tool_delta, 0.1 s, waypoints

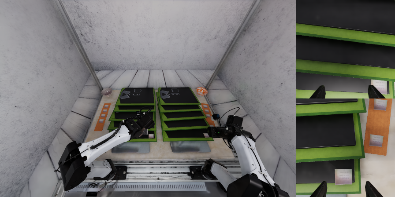R 444 687 288, 1 88 47, 100 -1 0, 56. L -62 671 302, -3 88 48, 100 -1 8, 56. Camera 801, 0 75 66, 100 1 0

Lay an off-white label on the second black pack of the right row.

R510506501501496501501 L510454519499494509501
